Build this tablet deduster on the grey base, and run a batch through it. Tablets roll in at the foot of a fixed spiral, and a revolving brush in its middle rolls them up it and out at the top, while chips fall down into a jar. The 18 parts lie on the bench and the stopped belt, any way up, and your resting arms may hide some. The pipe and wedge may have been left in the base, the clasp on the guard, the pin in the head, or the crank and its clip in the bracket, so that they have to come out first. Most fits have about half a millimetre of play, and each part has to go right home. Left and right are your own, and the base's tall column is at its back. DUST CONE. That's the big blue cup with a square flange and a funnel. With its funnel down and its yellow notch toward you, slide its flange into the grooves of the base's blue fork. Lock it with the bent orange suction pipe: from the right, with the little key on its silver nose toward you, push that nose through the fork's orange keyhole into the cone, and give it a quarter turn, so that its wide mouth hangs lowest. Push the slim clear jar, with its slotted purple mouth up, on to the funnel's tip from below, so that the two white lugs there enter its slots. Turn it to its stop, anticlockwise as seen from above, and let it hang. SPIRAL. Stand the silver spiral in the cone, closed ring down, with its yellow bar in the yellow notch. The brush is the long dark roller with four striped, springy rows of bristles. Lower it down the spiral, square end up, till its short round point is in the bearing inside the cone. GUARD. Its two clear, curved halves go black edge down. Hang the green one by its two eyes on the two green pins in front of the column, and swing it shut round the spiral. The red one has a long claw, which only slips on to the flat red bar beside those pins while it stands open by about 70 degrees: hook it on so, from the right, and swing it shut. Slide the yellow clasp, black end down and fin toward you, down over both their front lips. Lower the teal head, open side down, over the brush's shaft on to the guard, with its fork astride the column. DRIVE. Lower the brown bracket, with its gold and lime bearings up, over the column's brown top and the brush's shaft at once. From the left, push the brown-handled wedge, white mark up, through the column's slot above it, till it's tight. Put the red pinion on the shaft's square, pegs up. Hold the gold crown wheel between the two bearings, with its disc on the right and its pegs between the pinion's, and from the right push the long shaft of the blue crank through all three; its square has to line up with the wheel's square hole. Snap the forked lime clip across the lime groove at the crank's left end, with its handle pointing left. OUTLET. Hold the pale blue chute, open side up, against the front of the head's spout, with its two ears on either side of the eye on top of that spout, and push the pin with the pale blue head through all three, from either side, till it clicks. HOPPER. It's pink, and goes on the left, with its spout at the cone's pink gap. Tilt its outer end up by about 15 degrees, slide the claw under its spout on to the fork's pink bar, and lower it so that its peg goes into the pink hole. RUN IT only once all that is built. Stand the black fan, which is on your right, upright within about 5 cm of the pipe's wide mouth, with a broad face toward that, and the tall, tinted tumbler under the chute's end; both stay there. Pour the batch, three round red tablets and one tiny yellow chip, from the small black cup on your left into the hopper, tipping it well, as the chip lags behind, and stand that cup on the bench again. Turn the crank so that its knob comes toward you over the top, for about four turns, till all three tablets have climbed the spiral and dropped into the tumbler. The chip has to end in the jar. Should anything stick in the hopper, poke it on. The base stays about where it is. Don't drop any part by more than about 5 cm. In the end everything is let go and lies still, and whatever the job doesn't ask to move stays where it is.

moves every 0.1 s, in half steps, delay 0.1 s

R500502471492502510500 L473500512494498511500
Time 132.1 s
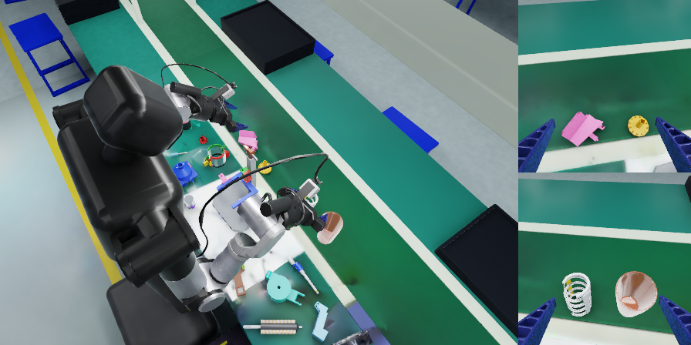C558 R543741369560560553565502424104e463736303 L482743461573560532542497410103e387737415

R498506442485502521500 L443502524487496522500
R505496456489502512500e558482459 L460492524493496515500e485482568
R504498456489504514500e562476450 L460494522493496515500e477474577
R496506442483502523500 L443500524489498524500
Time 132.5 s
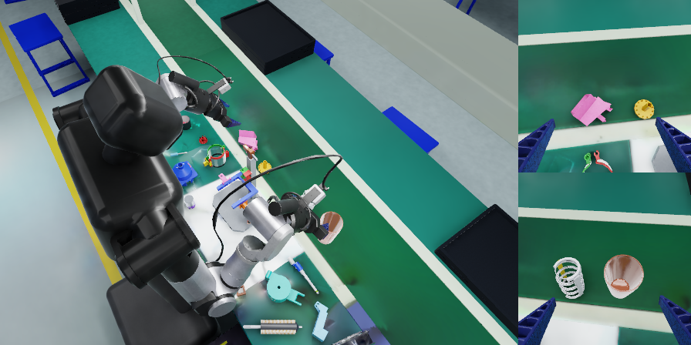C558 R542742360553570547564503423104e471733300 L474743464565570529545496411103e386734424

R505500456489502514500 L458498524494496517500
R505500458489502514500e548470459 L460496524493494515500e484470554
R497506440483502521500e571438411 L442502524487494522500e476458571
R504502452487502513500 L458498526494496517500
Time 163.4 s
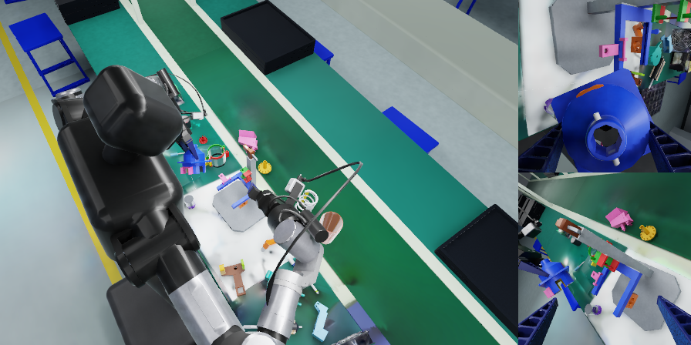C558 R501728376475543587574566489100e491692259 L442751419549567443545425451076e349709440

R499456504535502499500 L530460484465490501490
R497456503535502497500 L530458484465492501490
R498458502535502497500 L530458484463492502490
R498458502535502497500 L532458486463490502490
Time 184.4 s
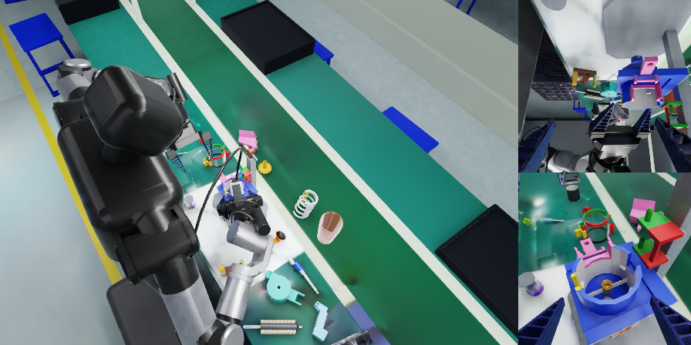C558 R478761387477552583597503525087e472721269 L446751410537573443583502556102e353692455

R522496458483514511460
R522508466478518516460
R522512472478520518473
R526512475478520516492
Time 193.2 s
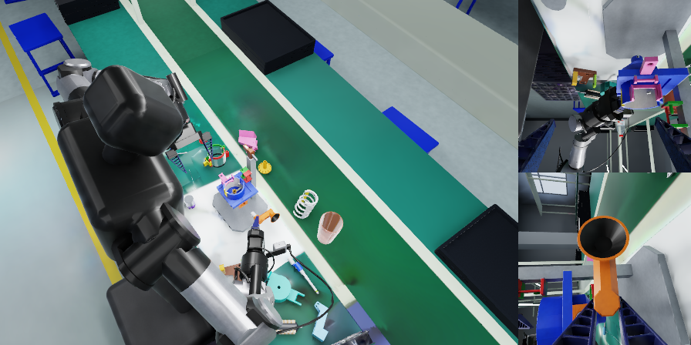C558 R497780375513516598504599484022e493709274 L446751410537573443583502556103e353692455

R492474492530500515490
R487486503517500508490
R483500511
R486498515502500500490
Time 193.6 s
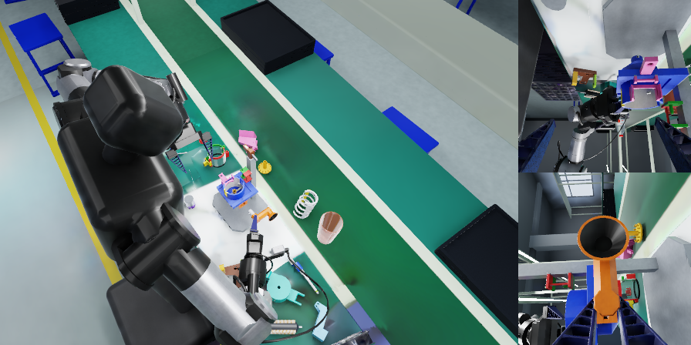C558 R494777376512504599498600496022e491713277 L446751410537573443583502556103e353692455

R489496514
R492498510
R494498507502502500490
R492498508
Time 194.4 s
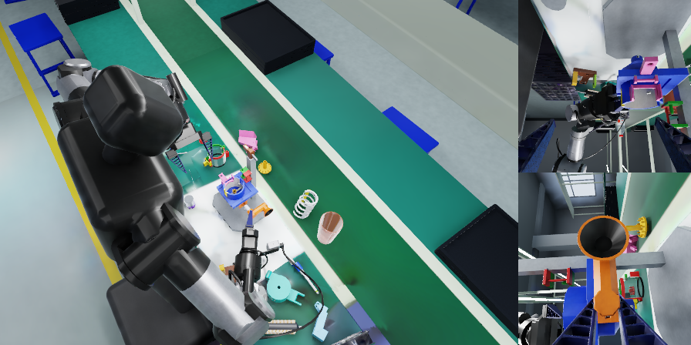C558 R491776380512503599497600498022e490715278 L446751410537573443583502556103e353692455

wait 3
R498498502
R493500505500504500490
R492500508
R490500508
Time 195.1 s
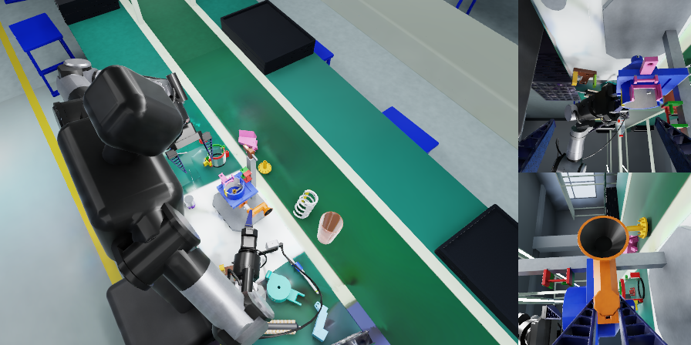C558 R490776380514502599497600498022e489716278 L446751410537573443583502556103e353692455

R496498507
R495500505
R497500505
R497500505
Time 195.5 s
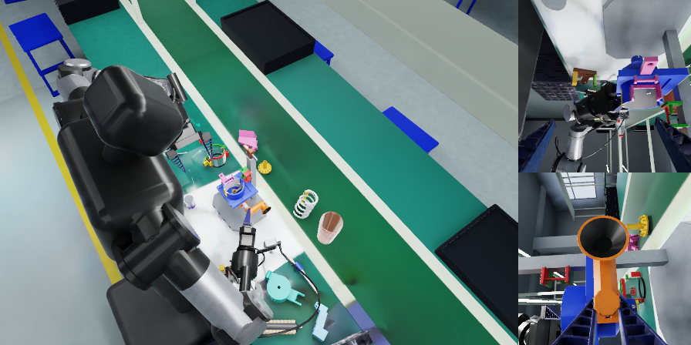C558 R489776382514503599497600498022e489717278 L446751410537573443583502556103e353692455

R497498505
R496498507
R496498507
R497498505
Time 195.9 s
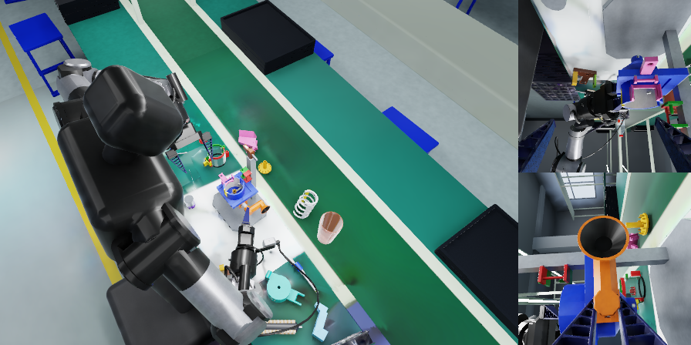C558 R488776383514503599497600498022e488717279 L446751410537573443583502556103e353692455

R497498505
R499498506
R499498506
R497498505
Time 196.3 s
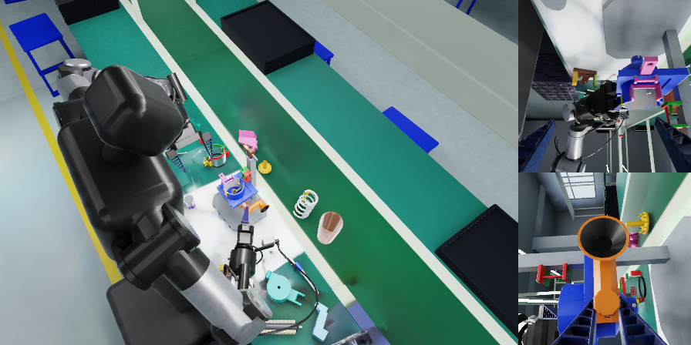C558 R488776383514503599497600498022e488717279 L446751410537573443583502556103e353692455

R497498505
R499498506
R497498505
R496498507
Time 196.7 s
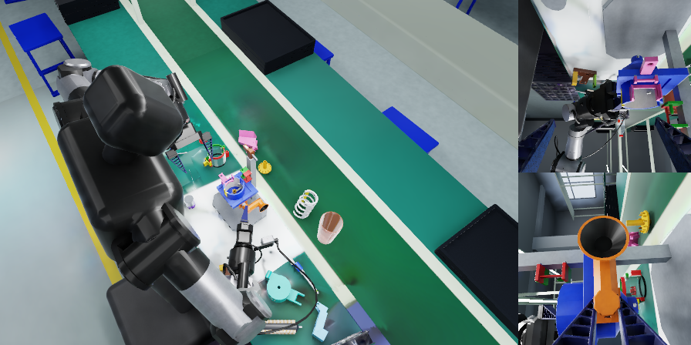C558 R487776385514503599497600498022e488718279 L446751410537573443583502556103e353692455

R496498507
R496498507
R497498505
R499498506
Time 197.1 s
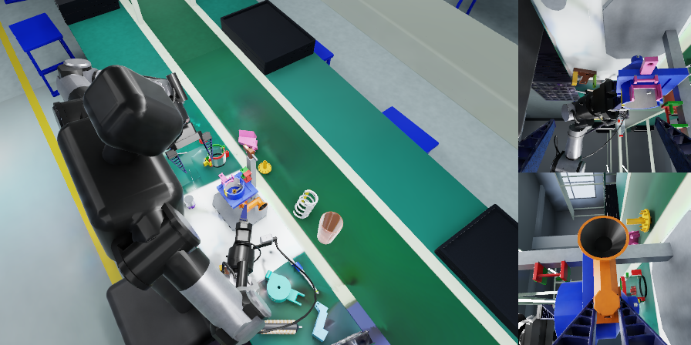C558 R486776386514503599497600498022e488718280 L446751410537573443583502556103e353692455

R499498506
hold
hold
hold
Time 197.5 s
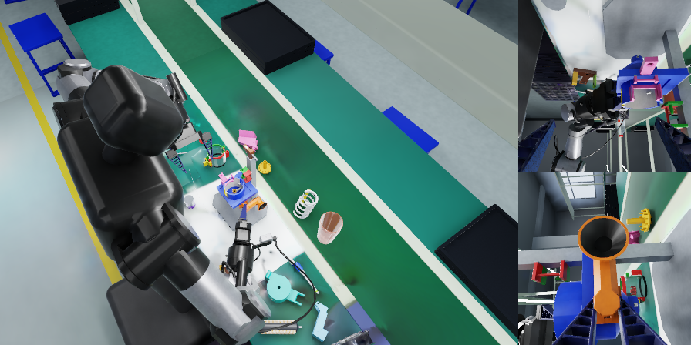C558 R486776386514504599495600497022e488717279 L446751410537573443583502556103e353692455

hold
R500500500494500511490
R500500500486500519490
R500500500481500522490
R500500500480500524490
R500498500482500525490
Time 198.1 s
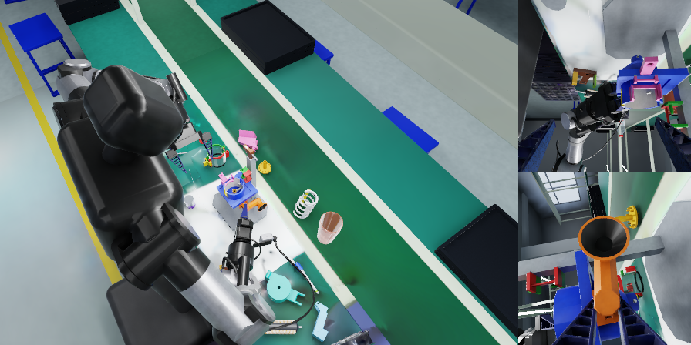C558 R486777386513517598481597486022e491713276 L446751410537573443583502556103e353692455

R500498500482500525490
R500498500483500523490
R500498500483500523490
R500498500480500524490
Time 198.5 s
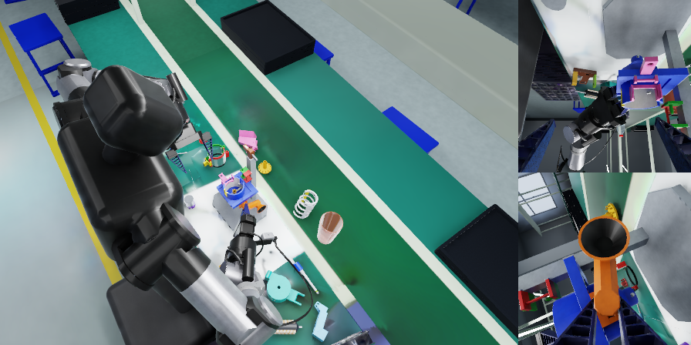C558 R486777386508534594462588472022e495706273 L446751410537573443583502556103e353692455

R502496500481500522490
R502496500483498523490
R502496500483498523490
R502496500483500523490e504486493
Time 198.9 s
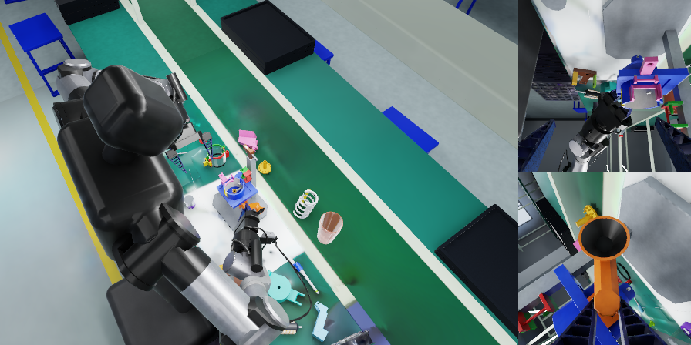C558 R486777386500547588447575460022e498702272 L446751410537573443583502556103e353692455

R502496500483500523490e500492492
R502496500483502523490
R502496500483500521490
R502496502481500520490
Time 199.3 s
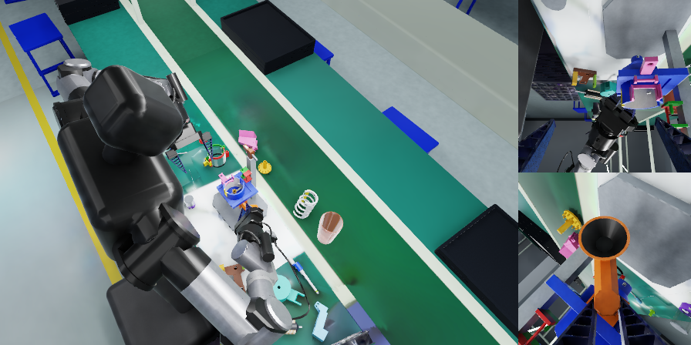C558 R485778385492556582436561452022e501698274 L446751410537573443583502556103e353692455

R503496503481500520490
R504496501481498520490e529468529
R504496501483500523490
R503496503483500521490
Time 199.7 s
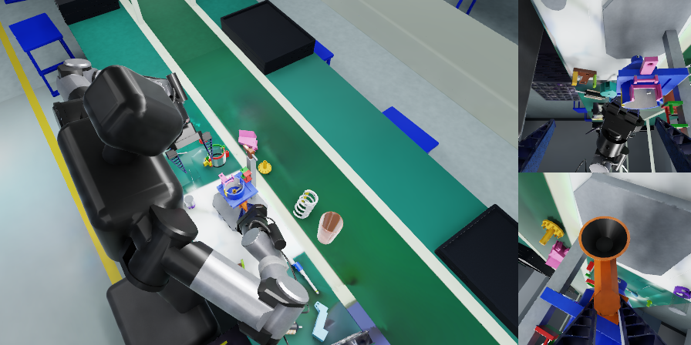C558 R485778385481565574427541445022e509691281 L446751410537573443583502556103e353692455

R503496503483500523490
R503498503483498523490
R503498503483500523490
R503496503483500523490
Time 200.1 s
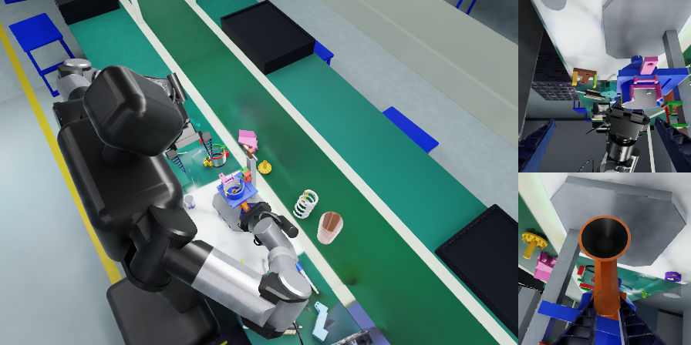C558 R485778385469570564422520441022e510690285 L446751410537573443583502556103e353692455

R503498503483500523490
R505498503483500523490
R505498503483500523490
R505498503489502512490
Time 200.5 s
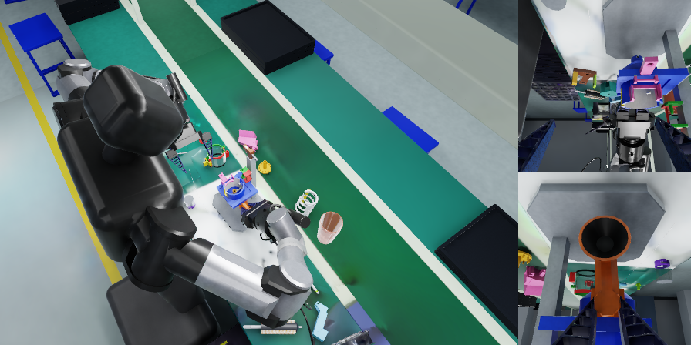C558 R485778385456572555421498439022e512690290 L446751410537573443583502556103e353692455

R505498505
R505498505
R505498503
R505498503
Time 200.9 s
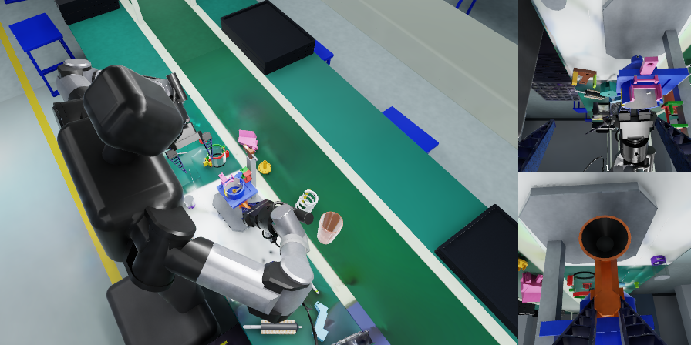C558 R485778385456572553421496439022e512691291 L446751410537573443583502556103e353692455

R505498503
R505498503
R505498503
R502498502
R500500500
R500500500500500500514
R502500500500500502512
R500500500500500502509
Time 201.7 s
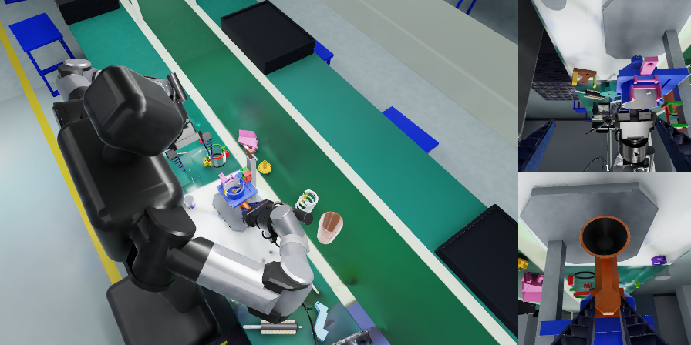C558 R485778385456572554420496440033e512691291 L446751410537573443583502556103e353692455

hold
R497502497
R497502497
hold
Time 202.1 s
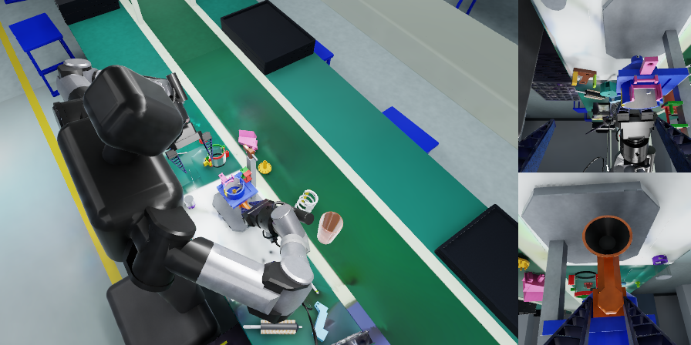C558 R485778385456572554420496440033e512691291 L446751410537573443583502556103e353692455

hold
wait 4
R508488492
R514478483
R524464476
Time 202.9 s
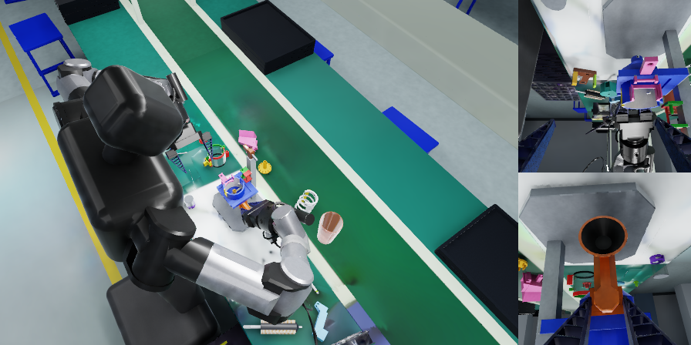C558 R487775382455572553420495440033e512688289 L446751410537573443583502556103e353692455

R526458473
R533462481497496493540
R535470489496492489540
R540484505492484482540
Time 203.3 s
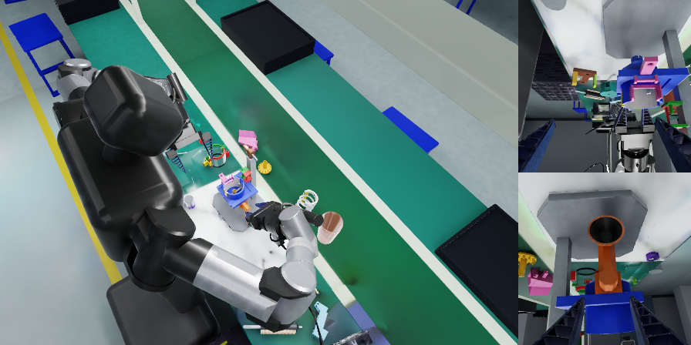C558 R493769378457575549423498436072e514682289 L446751410537573443583502556103e353692455

R546498512487480475530
R548498523488478473518
R549500521487478475507
R551500521487478475500
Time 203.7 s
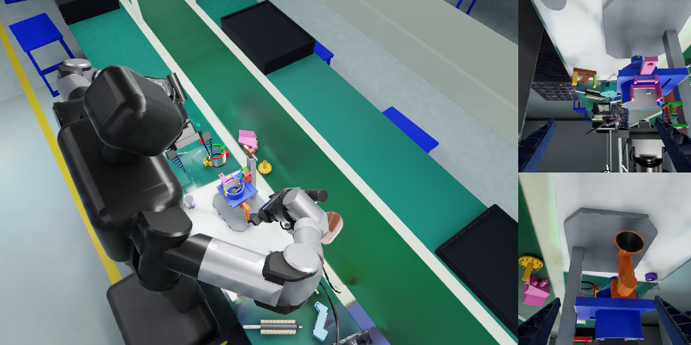C558 R501769381463585537433503426095e517678298 L446751410537573443583502556103e353692455

R551500519486478472500
R549500521486478472500
R549498521487478475500e501496560
R549500521487480475500e498498557
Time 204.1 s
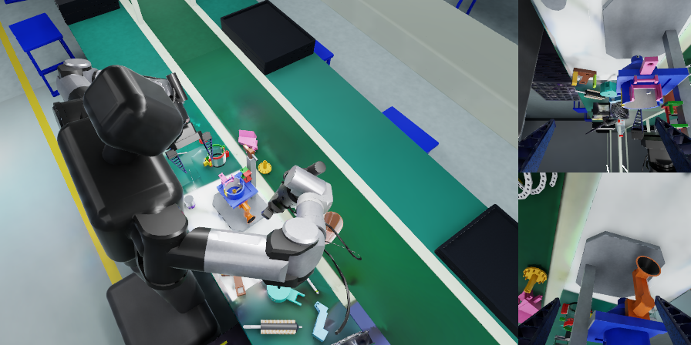C558 R510770385475594522448506415096e518675310 L446751410537573443583502556103e353692455

R550498523487480475500
R548498523487478475500
R551498519488478473500
R549498519486478472500
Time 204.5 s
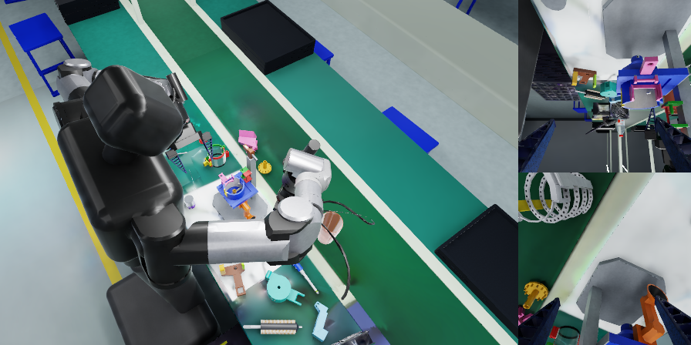C558 R520770389491599510463506407096e516674323 L446751410537573443583502556103e353692455

R549498521485478474500
R551498521487480475500
R553500520488480473500
R549500519486478472500
